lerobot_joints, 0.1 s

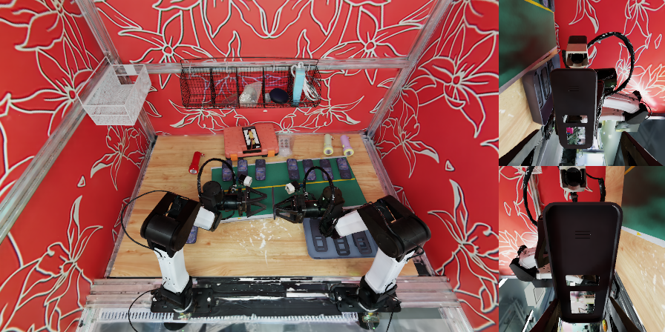R joints 25 105 30 71 -66 88, 259 -22 142, -1 100 -1, -3 -1 -100, 46. L joints -20 109 36 73 70 -91, 287 30 149, 0 -100 0, 1 0 100, 76. Camera -99 63 864, 61 2 -79, 0 -100 -2
{"right_j1.pos": 25.1, "right_j2.pos": 105.3, "right_j3.pos": 30.4, "right_j4.pos": 71.1, "right_j5.pos": -66.2, "right_j6.pos": 88.4, "right_grip.pos": 49, "left_j1.pos": -20.5, "left_j2.pos": 108.6, "left_j3.pos": 35.7, "left_j4.pos": 72.6, "left_j5.pos": 69.7, "left_j6.pos": -90.6, "left_grip.pos": 82}

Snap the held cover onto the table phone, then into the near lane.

{"right_j1.pos": 25.1, "right_j2.pos": 105.4, "right_j3.pos": 30.7, "right_j4.pos": 71.6, "right_j5.pos": -65.9, "right_j6.pos": 88.6, "right_grip.pos": 1, "left_j1.pos": -20.8, "left_j2.pos": 108.6, "left_j3.pos": 35.2, "left_j4.pos": 73.2, "left_j5.pos": 68.9, "left_j6.pos": -90.8, "left_grip.pos": 83}
